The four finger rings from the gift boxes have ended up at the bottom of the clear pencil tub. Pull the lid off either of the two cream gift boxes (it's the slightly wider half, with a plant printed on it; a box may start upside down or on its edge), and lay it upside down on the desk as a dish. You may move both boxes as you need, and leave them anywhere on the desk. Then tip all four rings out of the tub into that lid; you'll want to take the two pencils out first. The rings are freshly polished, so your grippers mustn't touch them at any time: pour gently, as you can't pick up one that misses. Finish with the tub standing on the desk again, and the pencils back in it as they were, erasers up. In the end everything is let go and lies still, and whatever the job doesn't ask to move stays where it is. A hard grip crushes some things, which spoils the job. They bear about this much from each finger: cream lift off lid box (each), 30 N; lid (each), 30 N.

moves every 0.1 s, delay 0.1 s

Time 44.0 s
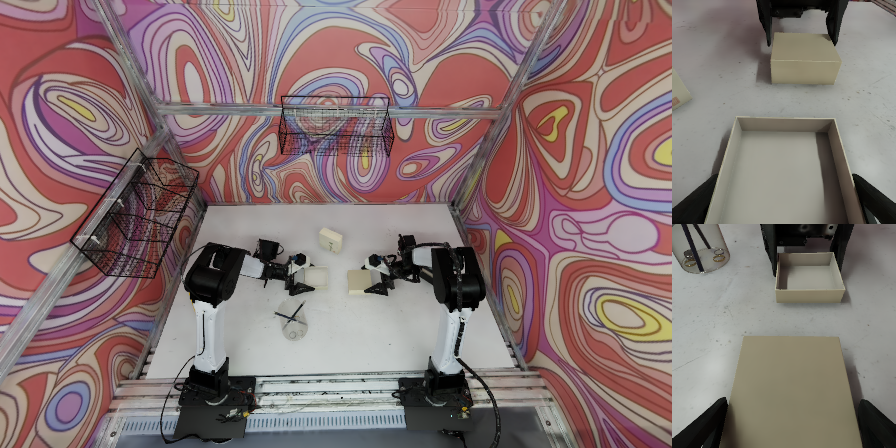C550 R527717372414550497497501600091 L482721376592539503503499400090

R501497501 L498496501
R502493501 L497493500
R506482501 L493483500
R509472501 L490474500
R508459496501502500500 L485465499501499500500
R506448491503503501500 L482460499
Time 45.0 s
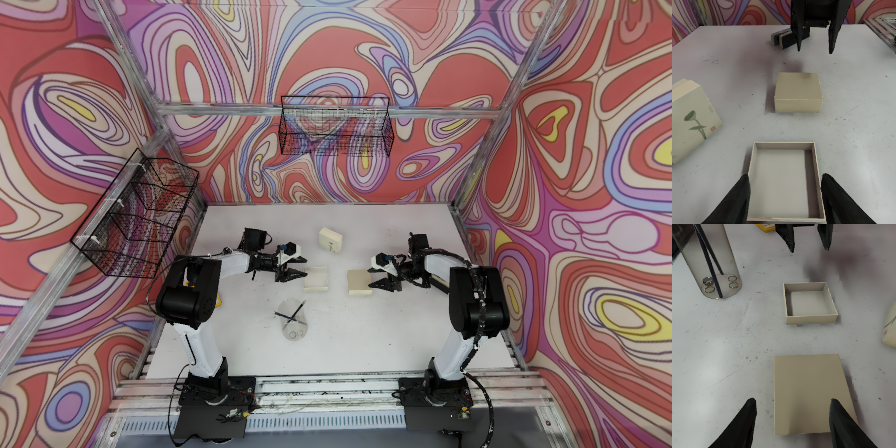C550 R528701361413549507506497600051 L476697373593537509507505400051

R458452458520524513500 L473446478500484504500
R460448466521528515500 L470452478499481505500
R461448471520531517500 L464467472499477506500
R462450472519533519500 L459478469501474506500
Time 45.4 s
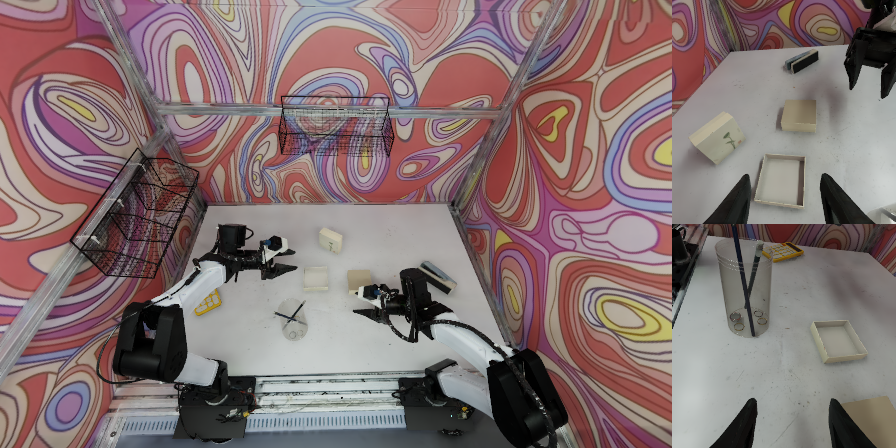C550 R513692338412541525519480596051 L469674365590535524520515403050

R458458481514533518500 L464493475499476505500
R456465490511534517500 L471501485498480505500
R451471502509534516500 L482508498496486504500
R446468506509531518500 L487513505494490503500
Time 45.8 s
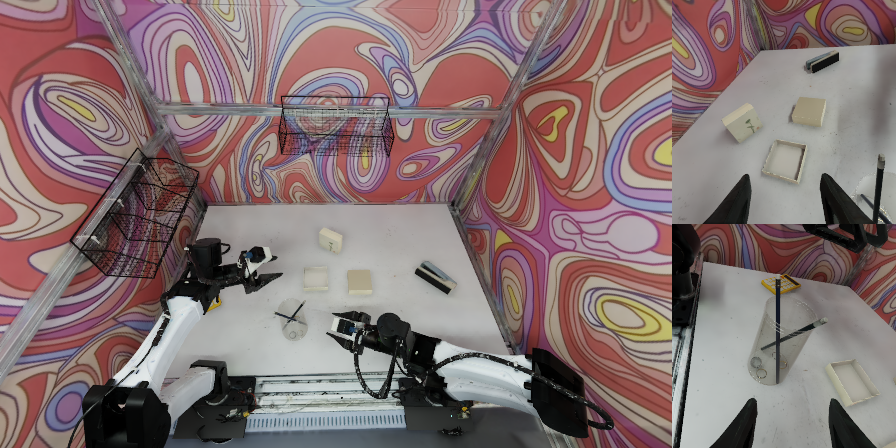C550 R493691319416534542531467589051 L459666354583535544538521410050

R442454507511528523500 L491512508495493503500
R440445502511524528500 L492510508496494502500
R453450500508519527500 L493509508497495502500
R468460500505515524500 L493508507497495502500
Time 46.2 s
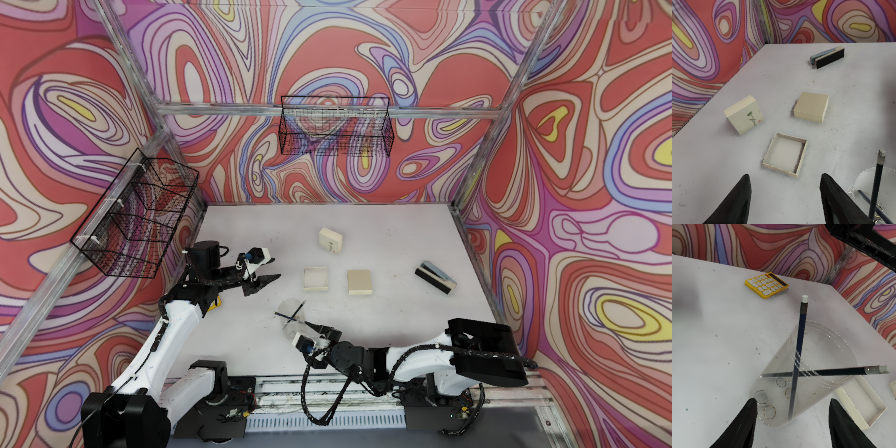C550 R472690317423524559547458578051 L458668354581537545541519411050

R488466505502512520500 L495506506498496502500
R496469504500508517500 L497504504499498502500
R499470503499505515500 L499502502
R498472501499504514500 L499501501
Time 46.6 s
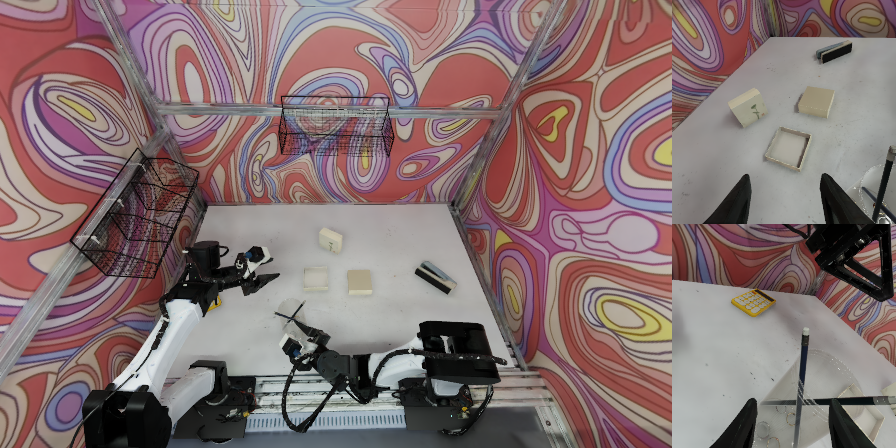C550 R469689318426518565554459573051 L457669356579539547543518412050

R498473500499503513500
R498474500499502513500 L500498500
R498477499499502511500 L501498500
R499482499499501509500 L501497500
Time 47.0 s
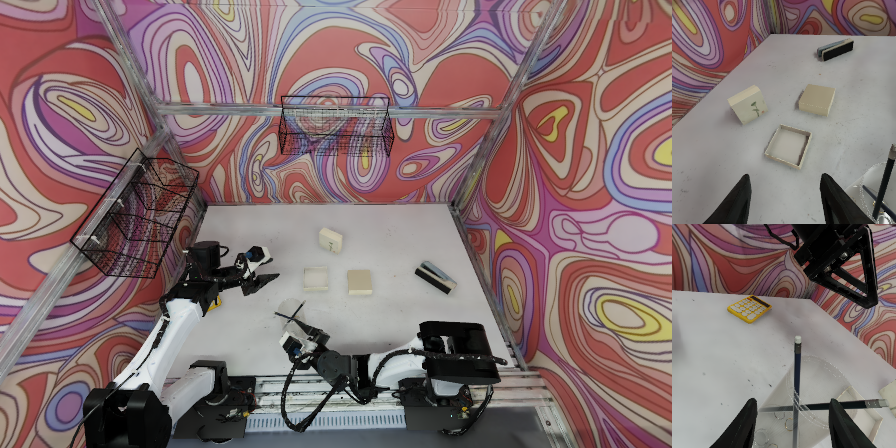C550 R469685318427514567558462572051 L457670356579540547544517412050

R500486499500500506500 L501498500
R501491500500500504500 L501498500
R501496500 L501498500
L501498500
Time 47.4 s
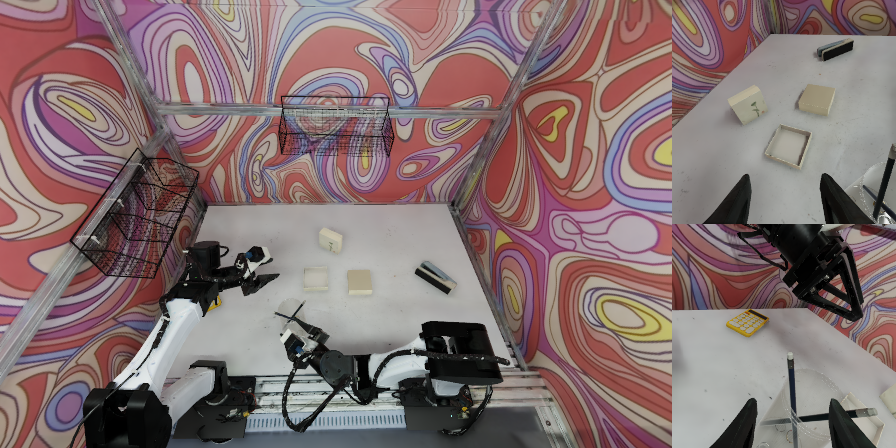C550 R468681318427509567561467572051 L457670356579540547544518412050

R500503500 L501498500
R500504500 L501498500
R500504500 L501498500
R500503500 L501498500
R500503500 L501498500
R500503500 L501498500
R500503500 L501498500
R500503500 L501498500
R500503500
R500503500
R500503500
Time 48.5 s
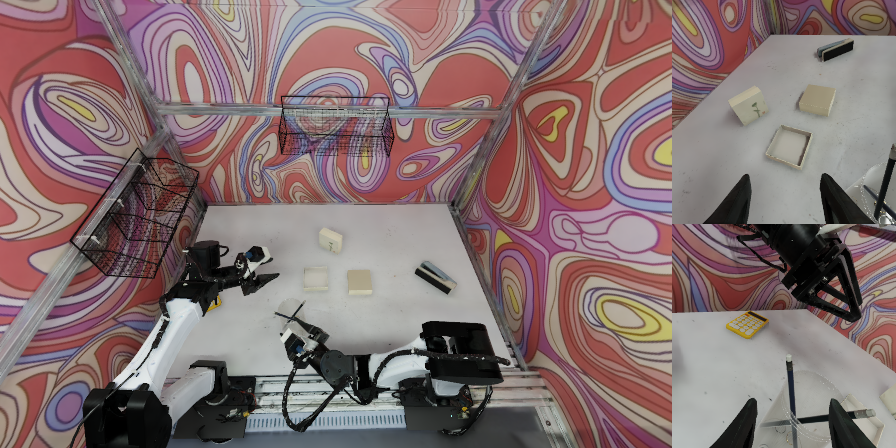C550 R468681318427509567561467572051 L457669356579540547544518412050

R500503500
R500502500
R500502500
R496502503499503496500
R492502506499506494500
R483500514497513488500
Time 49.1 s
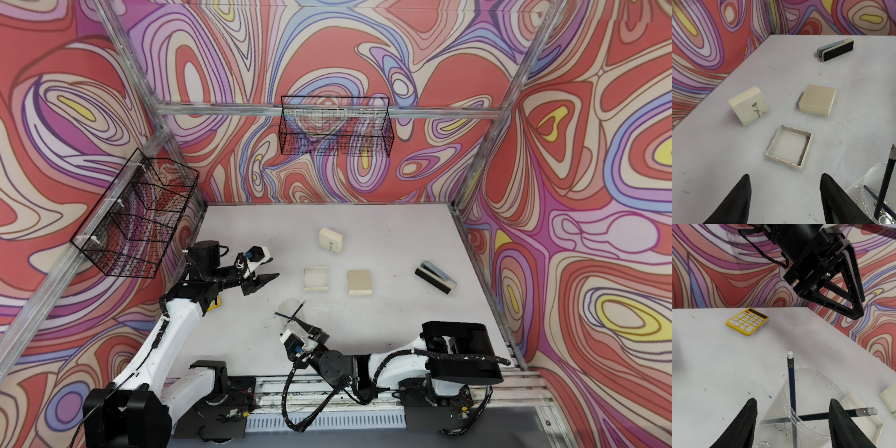C550 R468682318427511568561465571051 L457669356579540547544518412050

R477501520496519484500
R478509523496519482500
R486521524496518481500
R495530523497513484500
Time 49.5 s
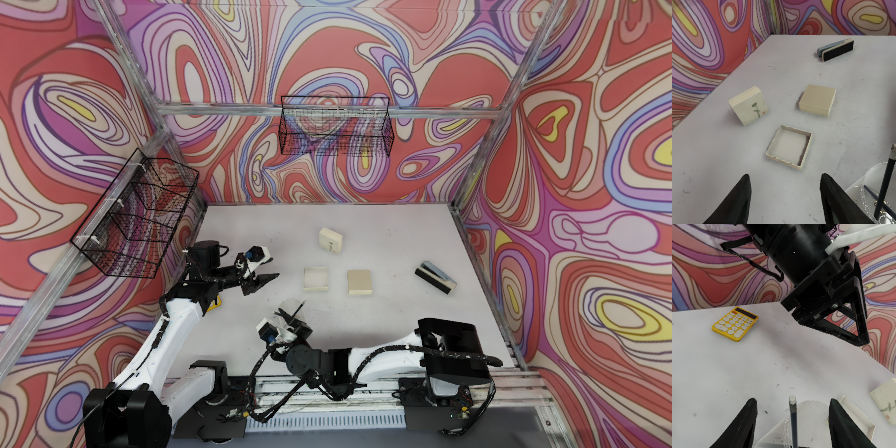C550 R457678323439521577567461564051 L457669356579540547544518412050

R498529524499509488500
R500521521500506494500
R497512517500504498500
R496503510
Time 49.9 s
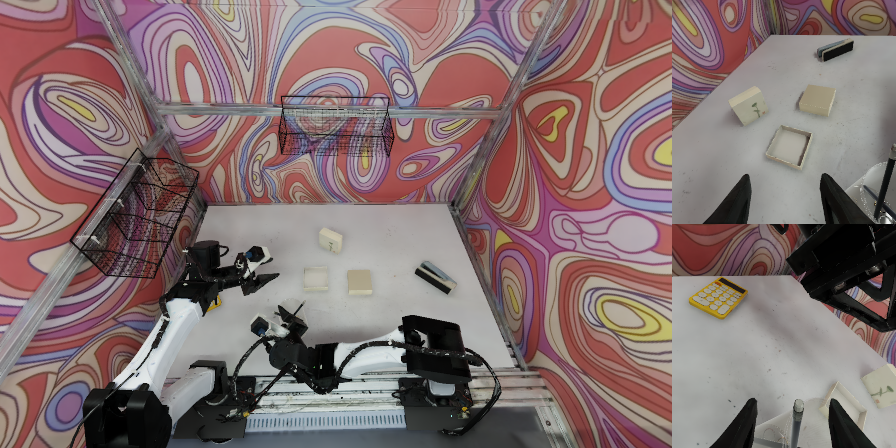C550 R457686329447528580566454560051 L457669356579540547544518412050

R495499506
R496498504
R496498503
R496498503
R496498503
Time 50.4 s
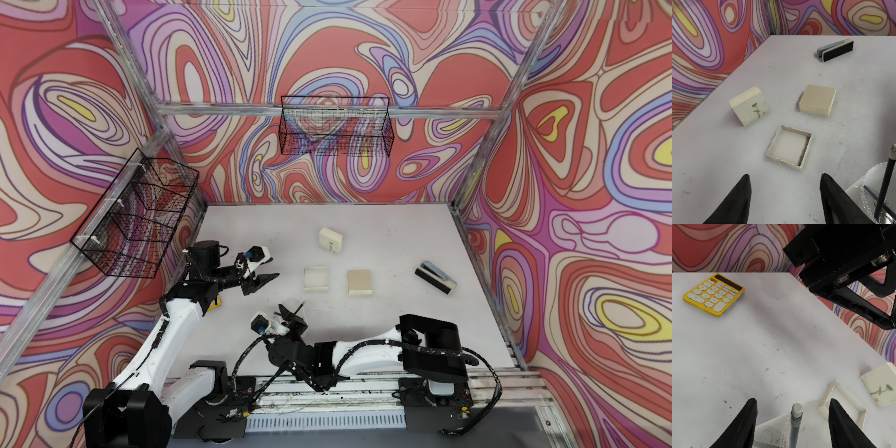C550 R457686329447528580566455559051 L457669356579540547544519412050

R496499503
R498500502
hold
hold
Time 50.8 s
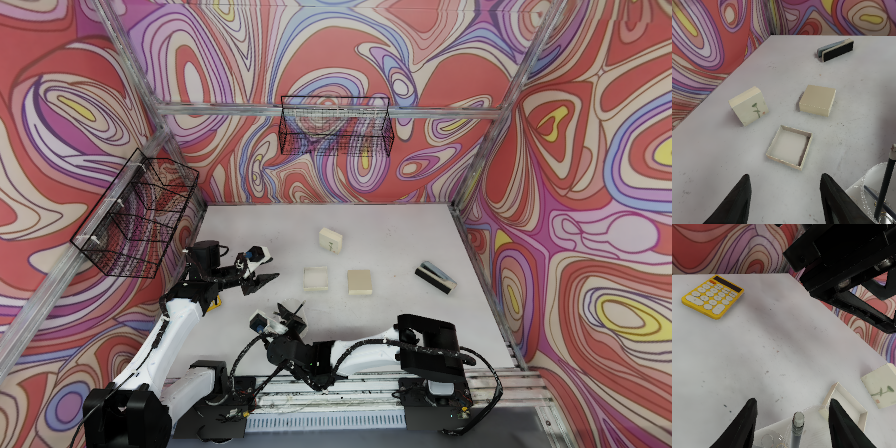C550 R456686330448528581567455559051 L457669356579539547544519412050

hold
hold
hold
hold
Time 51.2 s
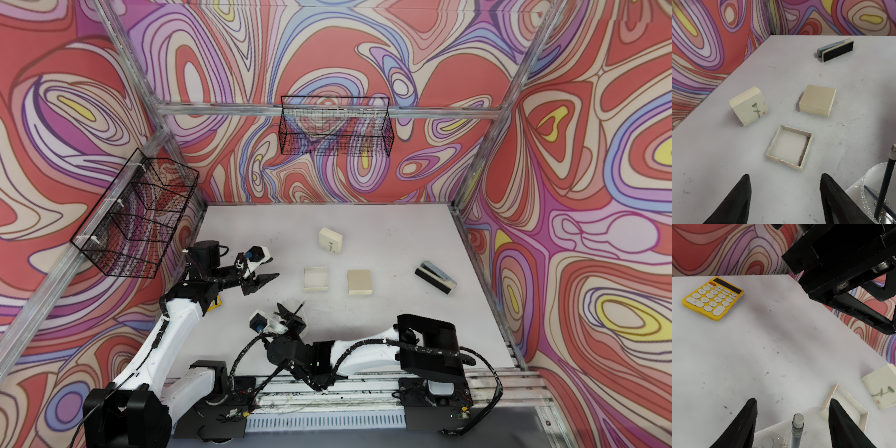C550 R456686330447527581567455559051 L457669356579539547544519412050

R500500500500500499460
R500500500500500499460
R500500500500500499474
R501501500500500499494
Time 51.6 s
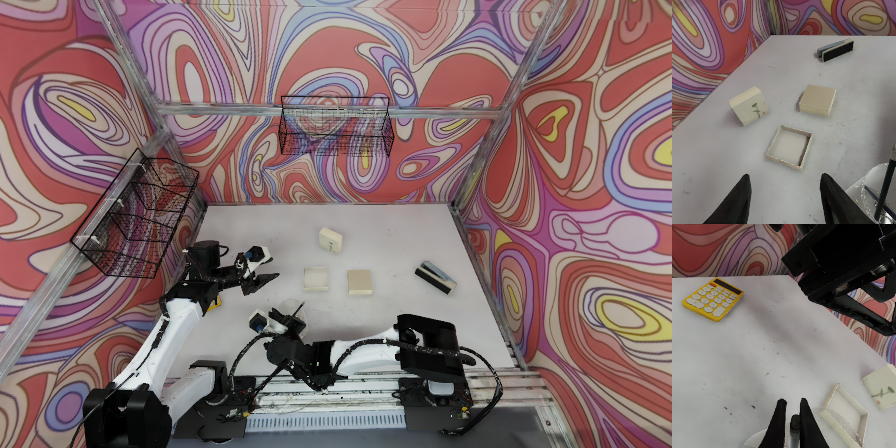C550 R455685330447527581568456559009 L457669356579539547544519412050

hold
R501502500
R501502500
R501502500
R501497500498500503506
R501492499496500506500
R503481499494499511500
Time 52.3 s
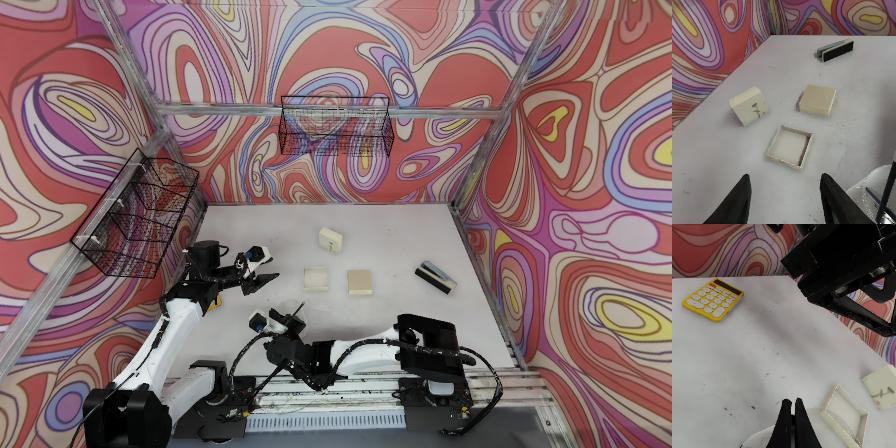C550 R456685330447527581568456559005 L457669356579539547544519412050

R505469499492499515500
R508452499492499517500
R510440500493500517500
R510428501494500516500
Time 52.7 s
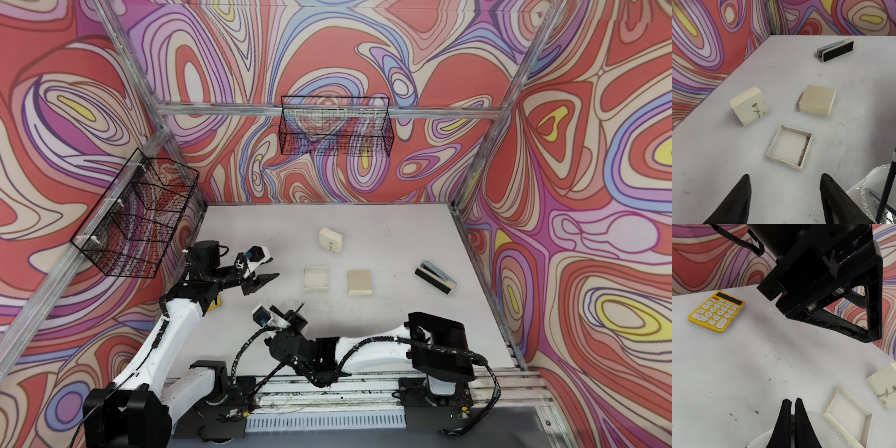C550 R457678330445526579571465561005 L457669356579539547544519412050

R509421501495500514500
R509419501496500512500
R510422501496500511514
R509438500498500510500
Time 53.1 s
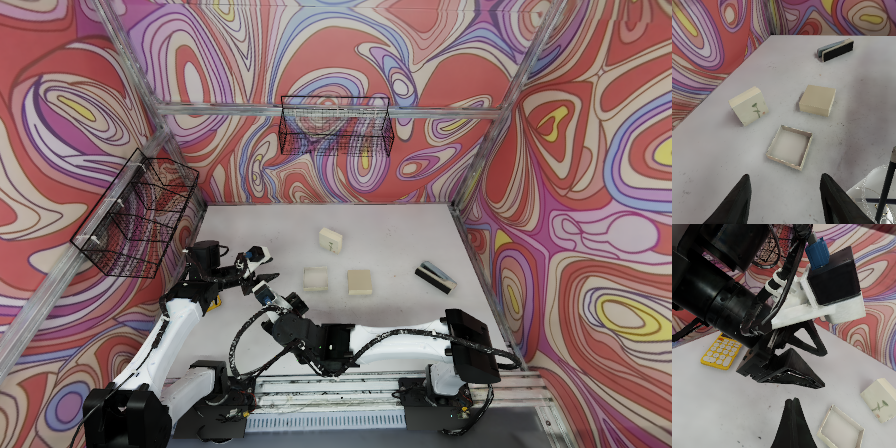C550 R458654331442520579576479561004 L457669356579539547544519412050

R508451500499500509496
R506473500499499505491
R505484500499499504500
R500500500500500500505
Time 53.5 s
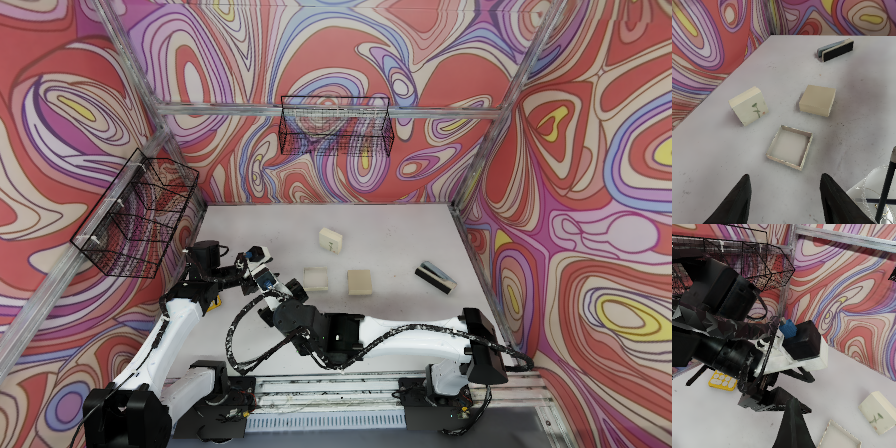C550 R458641332441517579578484561000 L457669356579539547544519412050

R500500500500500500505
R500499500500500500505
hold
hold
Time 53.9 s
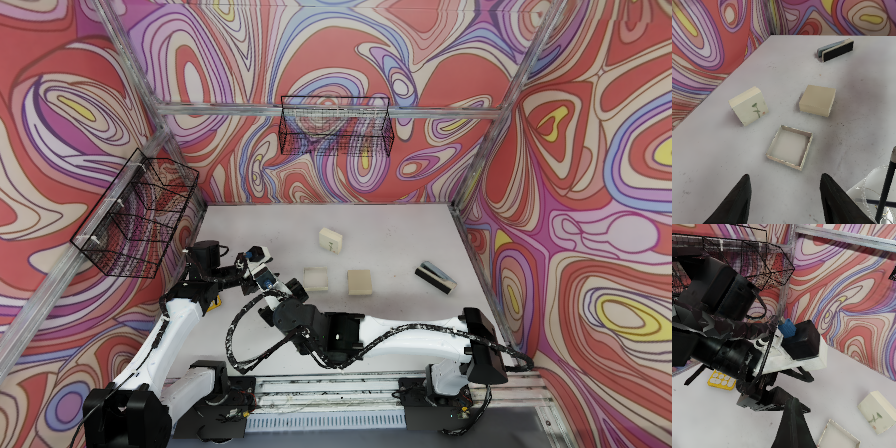C550 R458641332442517579578484561001 L457669356579539547544519412050

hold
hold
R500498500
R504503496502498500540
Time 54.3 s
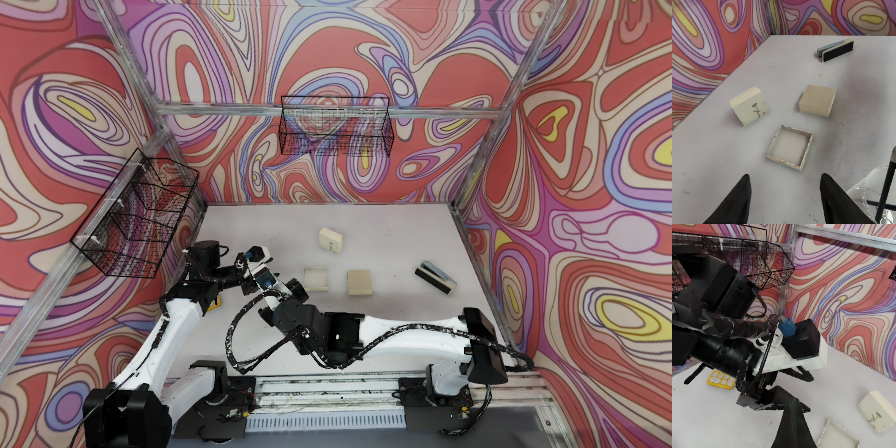C550 R459641332442517579578483561001 L457669356579539547544519412050

R507507492503495500540
R518521482508489498530
R528528472512482497510
R534529465516478498505
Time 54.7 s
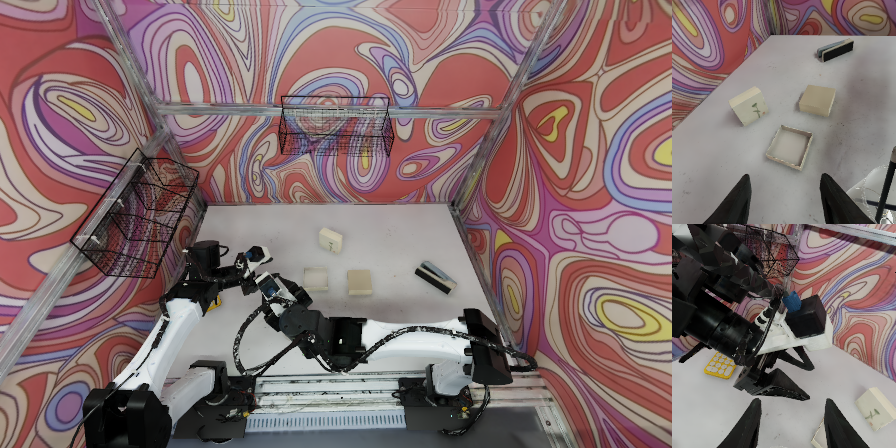C550 R464652330438519576572474565049 L457669356579539547544519412050

R532524460518474501500
R523527462517476503500
R518534467515479504500
R510537473512483505500
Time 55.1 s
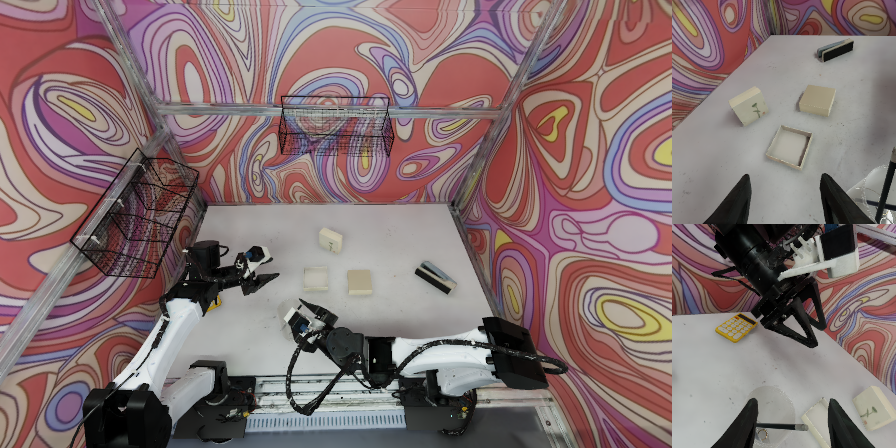C550 R475669321425515564555460573049 L457669356579539547544519412050

R508539478509486506500
R503526483507489507500
R502513486505491508500
R500493489503494510500
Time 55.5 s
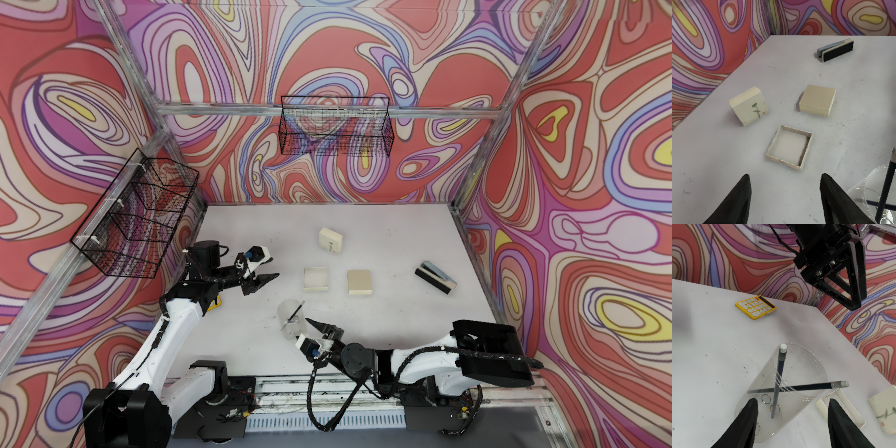C550 R478684317420515558546454576049 L457669356579539547544519412050

R500486491502495510500
R501489492501496507500
R502495493501497504500
R502499493501497502500
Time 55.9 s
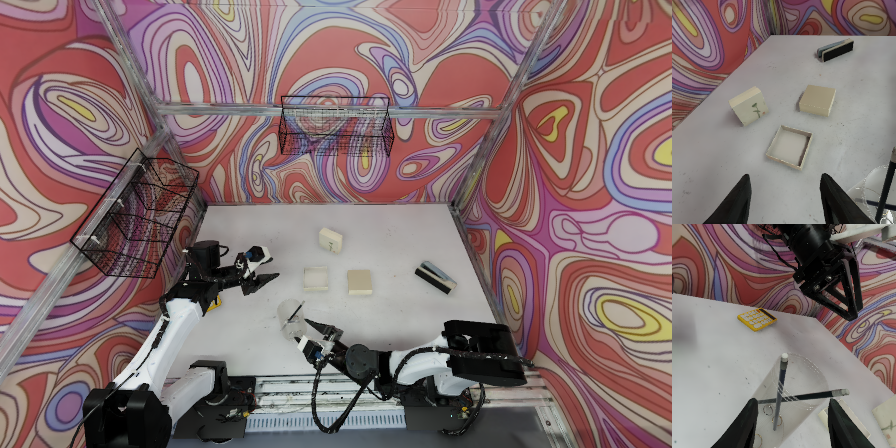C550 R477682316418508556548456576049 L457669356579539547544519412050

R503501493501497501500
R502501494
R501500497
R500499498
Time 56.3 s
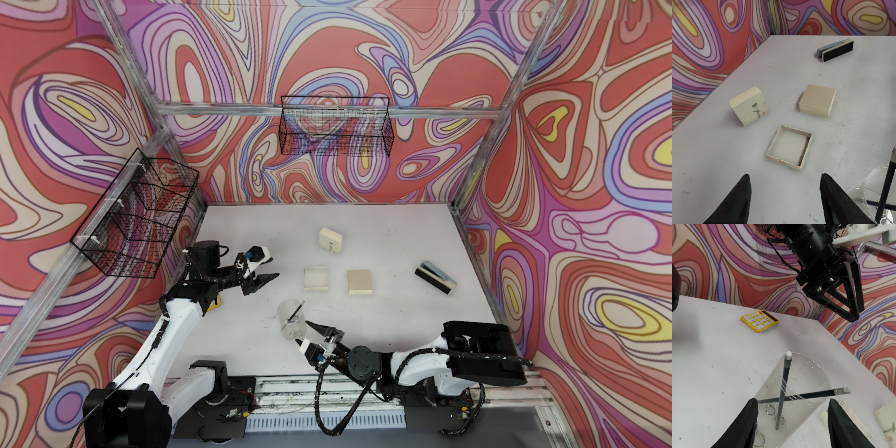C550 R478682315416507554546456577049 L457669356579539547544519412050

hold
hold
hold
hold
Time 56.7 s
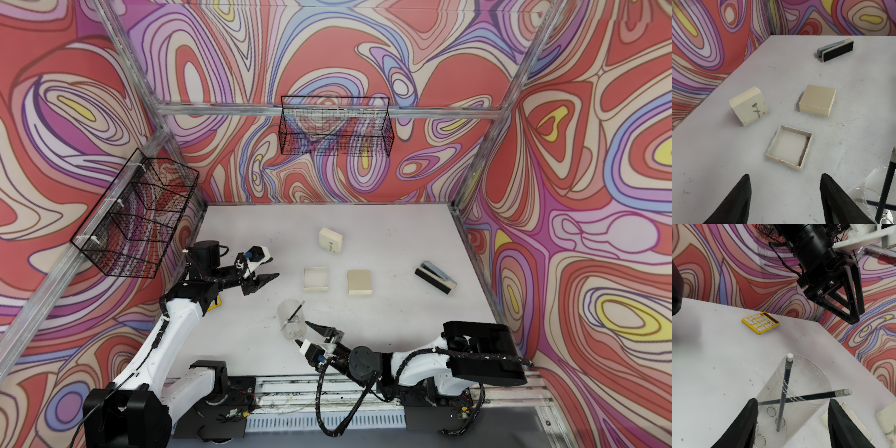C550 R478682315416506554546456577049 L457669356579539547544519412050

R493499504497501500500
R486498507495501499500
R478498512493501499500
R474499513492501498500
R476504515491502497500
R483506511492501497500
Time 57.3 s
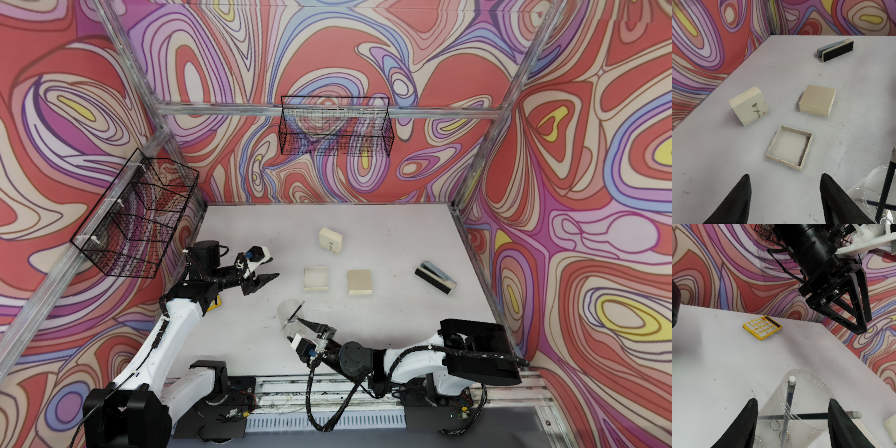C550 R471680317416508554546460579049 L457669356579539547544519412050

R486508510494501498500
R488508510496501498500
R488507511497501499500
R489503511
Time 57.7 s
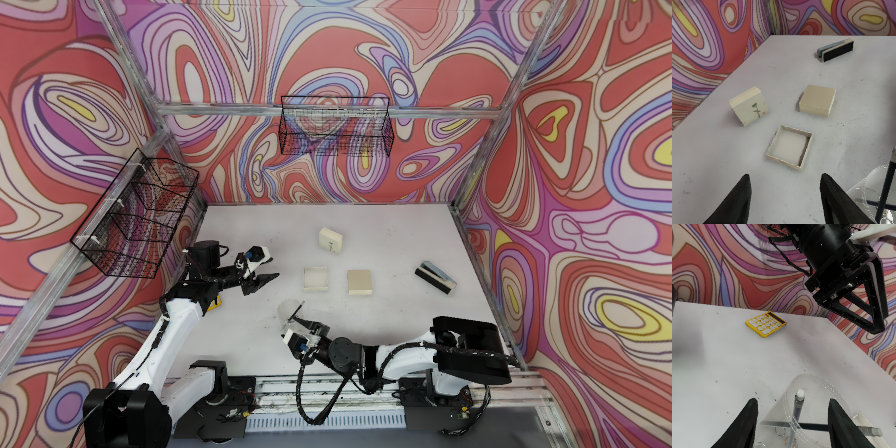C550 R467683318416513553545461580049 L457669356579539547544519412050

R490500510
R490498509498501501500
R489497509498502502500
R490497509498502502500
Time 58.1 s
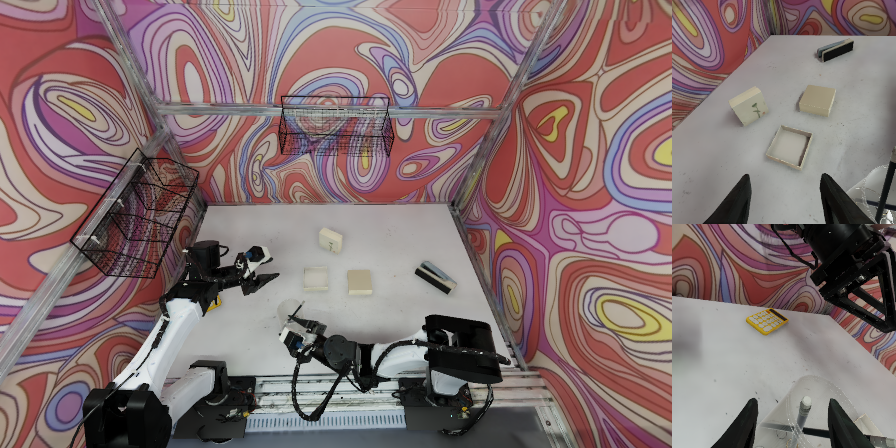C550 R465684320416514553544461581049 L457669356579539547544519412050

R493498508498502502500
R496497508498502502500
R496495507498502503500
R496495507498502503500
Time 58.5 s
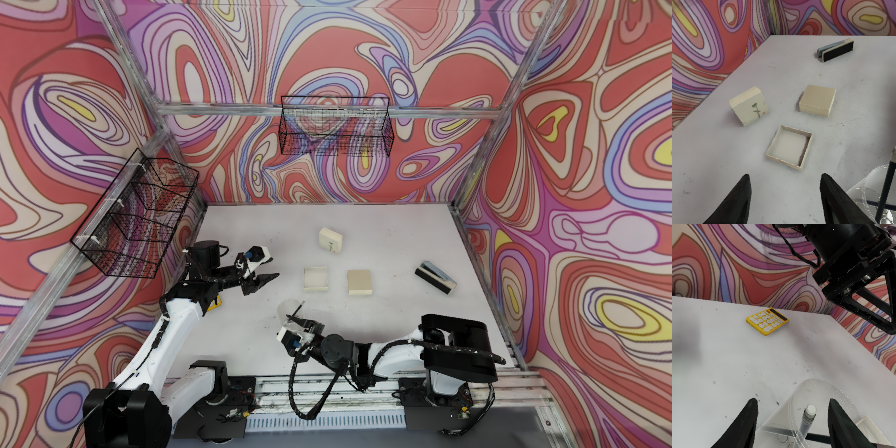C550 R464685320416514553544461581049 L457669356579539547544519412050

R496494507498502503500
R497495506
R498497503
hold
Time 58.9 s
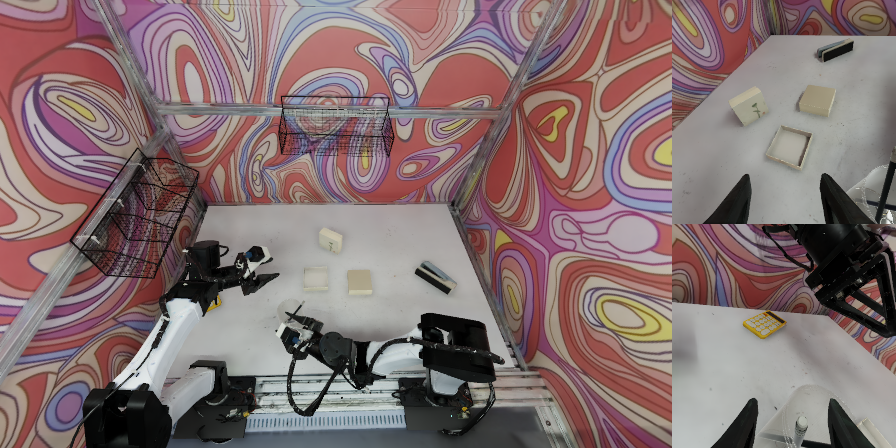C550 R464683322417513554546463580049 L457669356579539547544519412050

hold
hold
hold
hold
R502499502501500500476
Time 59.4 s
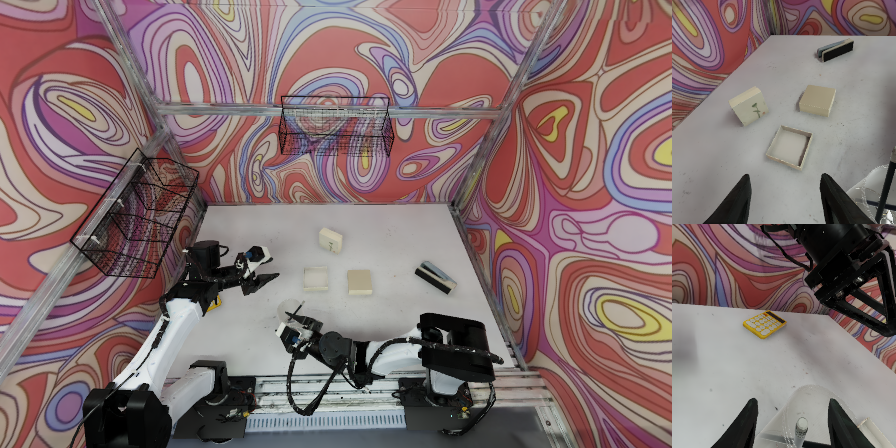C550 R463684322417513554547464581049 L457669356579539547544519412050

R503498504501500500476
R503499504501500499467
R502499502501499499479
R502499499501499499491
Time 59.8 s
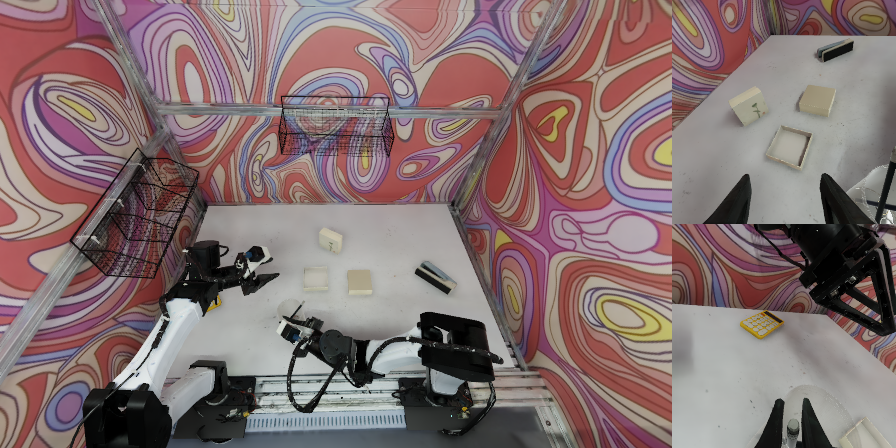C550 R464683323417513555547464580009 L457669356579539547544519412050

R502499499
R502499499
R502499499
R503502497496498497507
R504506496490498495500
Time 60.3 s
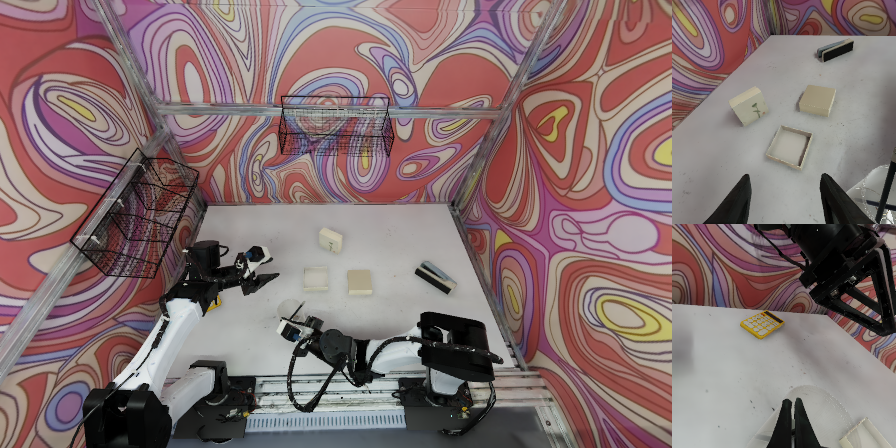C550 R464683323417513554547464581005 L457669356579539547544519412050

R507494496485498495500
R507482497481499496500
R507465500481500497500
R507457501482500498500
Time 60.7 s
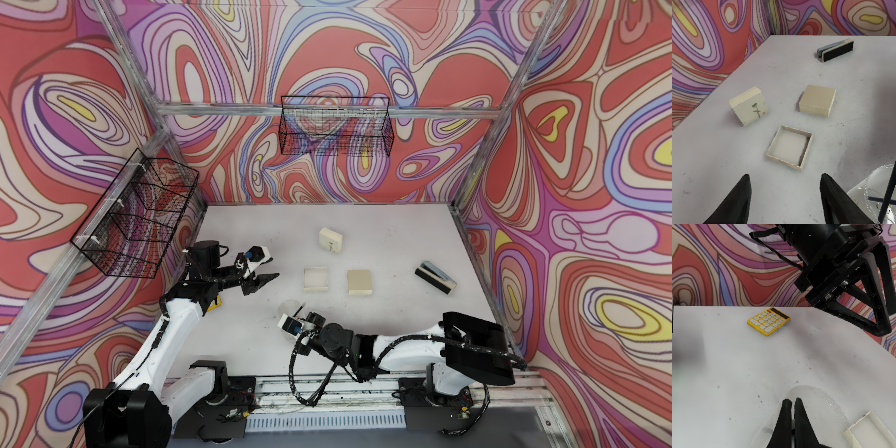C550 R465678323416520551545472585005 L457669356579539547544519412050

R507455502484501496500
R508455501486500494500
R506454501488500494500
R507451502490501494500
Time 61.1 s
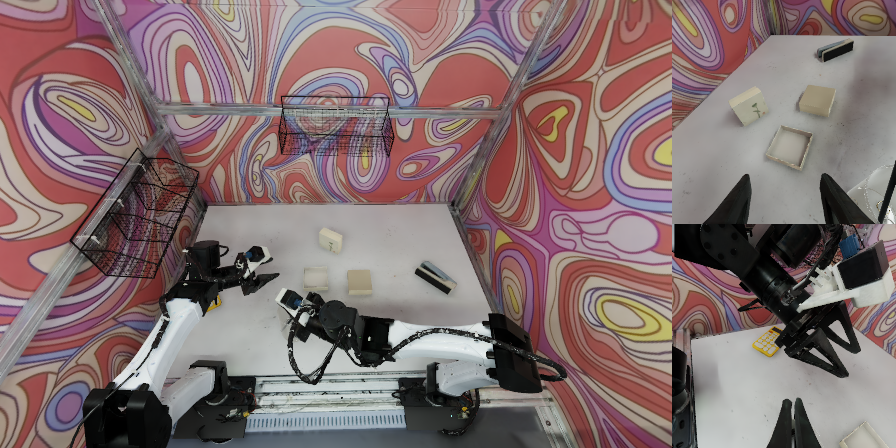C550 R465653324416522549547486587005 L457669356579539547544519412050

R506458503493501497500
R505465504497501500500
R504487502498501498500
R503499501498501497500
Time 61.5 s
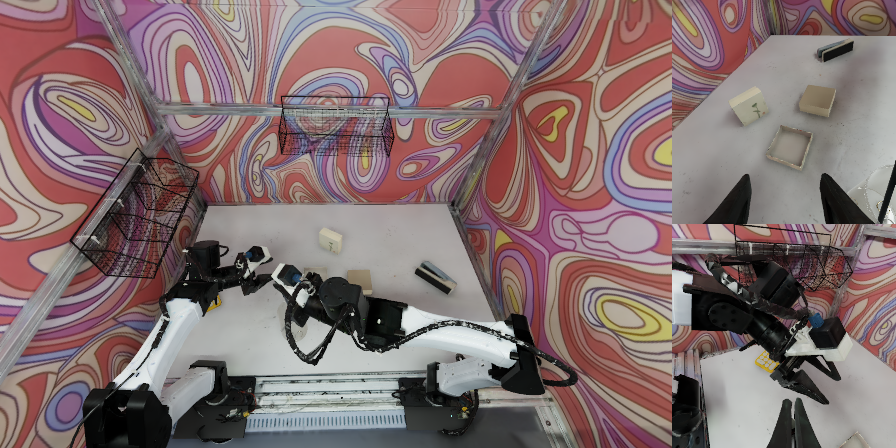C550 R465638326415522549548489587005 L457669356579539547544519412050

R502503500498501498500
R501502500
hold
hold
